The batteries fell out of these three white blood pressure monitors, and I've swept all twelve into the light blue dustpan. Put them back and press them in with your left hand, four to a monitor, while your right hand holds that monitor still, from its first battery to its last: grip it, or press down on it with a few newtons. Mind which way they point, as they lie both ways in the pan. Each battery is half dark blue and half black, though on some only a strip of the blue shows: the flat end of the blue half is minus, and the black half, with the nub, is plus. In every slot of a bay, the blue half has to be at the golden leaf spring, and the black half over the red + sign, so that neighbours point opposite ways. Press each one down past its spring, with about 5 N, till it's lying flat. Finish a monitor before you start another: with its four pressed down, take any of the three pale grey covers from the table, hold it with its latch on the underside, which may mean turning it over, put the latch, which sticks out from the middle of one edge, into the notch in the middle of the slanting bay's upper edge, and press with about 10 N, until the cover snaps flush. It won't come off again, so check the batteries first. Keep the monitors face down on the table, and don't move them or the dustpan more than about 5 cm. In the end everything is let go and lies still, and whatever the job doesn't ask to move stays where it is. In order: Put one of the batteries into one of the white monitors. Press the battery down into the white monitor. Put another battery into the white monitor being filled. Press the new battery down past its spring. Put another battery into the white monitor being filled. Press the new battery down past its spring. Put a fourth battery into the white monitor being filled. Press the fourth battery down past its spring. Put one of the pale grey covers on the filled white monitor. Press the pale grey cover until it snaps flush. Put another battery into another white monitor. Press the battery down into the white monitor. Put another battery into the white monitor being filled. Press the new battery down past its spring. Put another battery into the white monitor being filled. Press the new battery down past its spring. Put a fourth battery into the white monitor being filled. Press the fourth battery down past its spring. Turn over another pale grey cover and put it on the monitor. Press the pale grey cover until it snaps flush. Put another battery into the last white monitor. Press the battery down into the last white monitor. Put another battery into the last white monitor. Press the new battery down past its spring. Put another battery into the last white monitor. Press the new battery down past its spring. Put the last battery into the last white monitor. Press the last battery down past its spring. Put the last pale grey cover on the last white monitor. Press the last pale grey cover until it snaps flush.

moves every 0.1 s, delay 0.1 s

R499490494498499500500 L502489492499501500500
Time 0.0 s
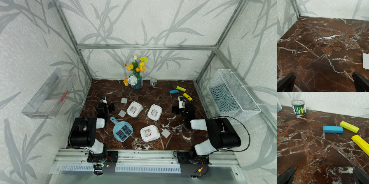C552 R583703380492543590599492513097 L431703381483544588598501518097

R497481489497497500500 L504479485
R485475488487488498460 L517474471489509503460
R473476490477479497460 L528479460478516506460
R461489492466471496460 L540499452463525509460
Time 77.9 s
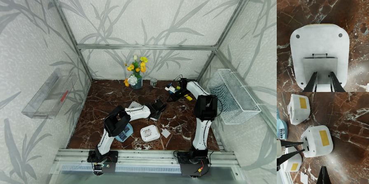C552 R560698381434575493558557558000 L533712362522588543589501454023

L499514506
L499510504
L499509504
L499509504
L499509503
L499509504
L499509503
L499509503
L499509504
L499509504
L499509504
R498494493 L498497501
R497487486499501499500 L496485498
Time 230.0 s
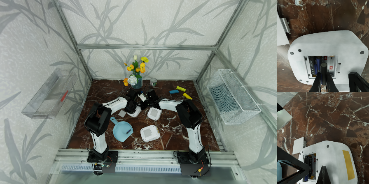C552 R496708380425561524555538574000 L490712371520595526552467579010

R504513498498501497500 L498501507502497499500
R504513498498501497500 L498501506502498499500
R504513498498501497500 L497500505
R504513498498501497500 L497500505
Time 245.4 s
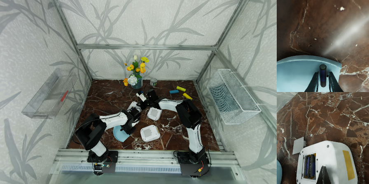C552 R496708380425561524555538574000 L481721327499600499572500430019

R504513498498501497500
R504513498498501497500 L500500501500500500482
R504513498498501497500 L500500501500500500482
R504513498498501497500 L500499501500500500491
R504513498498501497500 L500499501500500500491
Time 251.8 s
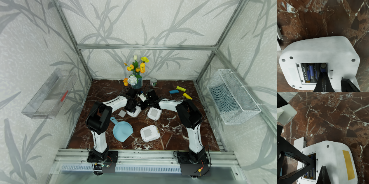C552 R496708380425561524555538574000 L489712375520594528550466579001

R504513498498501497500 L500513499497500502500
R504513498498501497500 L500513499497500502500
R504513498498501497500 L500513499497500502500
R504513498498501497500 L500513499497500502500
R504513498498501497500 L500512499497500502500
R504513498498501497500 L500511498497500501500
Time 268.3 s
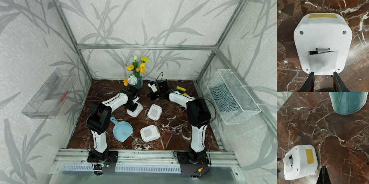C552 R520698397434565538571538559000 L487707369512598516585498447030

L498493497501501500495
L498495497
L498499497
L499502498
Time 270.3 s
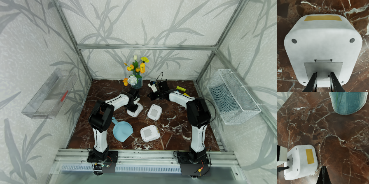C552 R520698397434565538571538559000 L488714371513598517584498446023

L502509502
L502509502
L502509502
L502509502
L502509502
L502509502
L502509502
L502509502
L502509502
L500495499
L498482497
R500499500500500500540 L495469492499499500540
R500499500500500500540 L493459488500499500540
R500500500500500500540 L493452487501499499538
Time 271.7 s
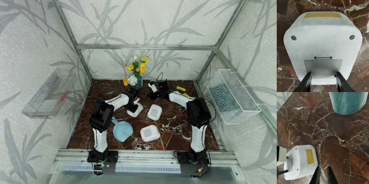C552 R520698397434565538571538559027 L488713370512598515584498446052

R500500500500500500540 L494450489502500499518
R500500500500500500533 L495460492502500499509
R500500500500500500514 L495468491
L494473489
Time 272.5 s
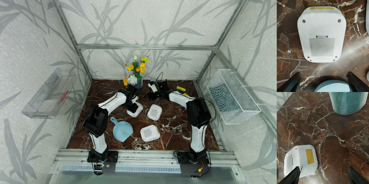C552 R520698397434565538571538559080 L485701365511598514584498446079

L497472494503499498500
L497473494
L497477496
L498479497
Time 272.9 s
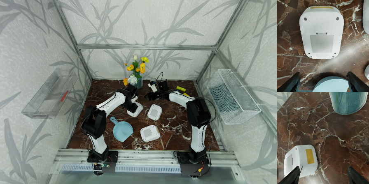C552 R520698397434565538571538559080 L484698364511598515584498446079

L499480498
L499480499
L499480499503500498500
L500480499503500498500
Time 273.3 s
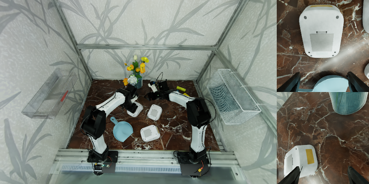C552 R520698397434565538571538559080 L484698363511598514584498446079

L500483500503500498500
L500489500
L500498499
L500502499
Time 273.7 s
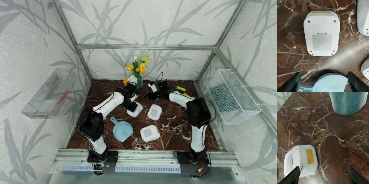C552 R520698397434565538571538559080 L484692363513598518584499446079

L501502499
L501502500
L501502500
L500502501
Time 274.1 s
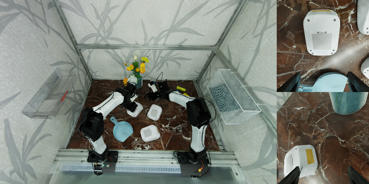C552 R520698397434565538571538559080 L484692363513598517584498446079

hold
hold
hold
hold
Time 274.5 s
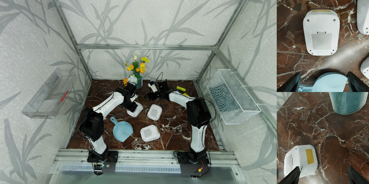C552 R520698397434565538571538559080 L484692363513598517584498446079

hold
hold
hold
hold
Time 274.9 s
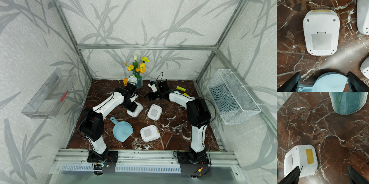C552 R520698397434565538571538559080 L484692363513598517584498446079

hold
hold
hold
hold
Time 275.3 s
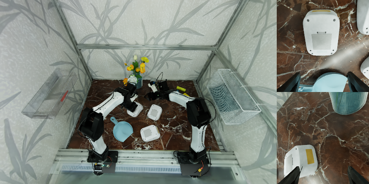C552 R520698397434565538571538559080 L484692363513598517584498446079

done
